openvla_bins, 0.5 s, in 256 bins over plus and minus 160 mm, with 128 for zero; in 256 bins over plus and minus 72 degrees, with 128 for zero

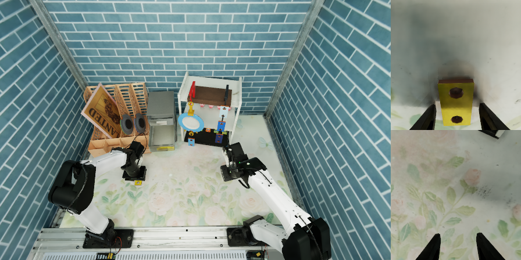R 152 195 822, -11 27 96, 97 -20 17, 45. L -297 258 926, 1 63 77, 100 0 -1, 53. Camera 894, 1 -64 -77

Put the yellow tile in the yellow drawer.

128 128 128 128 128 128 122 127 128 128 128 128 128 88
